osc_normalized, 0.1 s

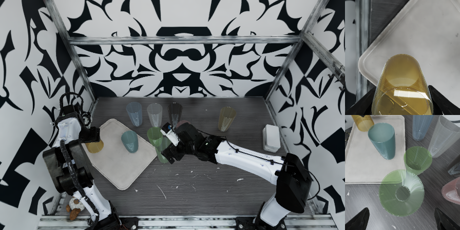R 289 71 173, 43 56 -70, 79 -61 0, 89. L 366 467 99, 26 4 -96, 13 -99 -1, 70. Camera -118 66 894, 63 -1 -78, 0 -100 0

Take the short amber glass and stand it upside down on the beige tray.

[0.008, 0.012, -0.077, 0.004, -0.003, 0.000, -1.00, -0.001, 0.002, -0.032, 0.000, 0.016, 0.001, 0.02]
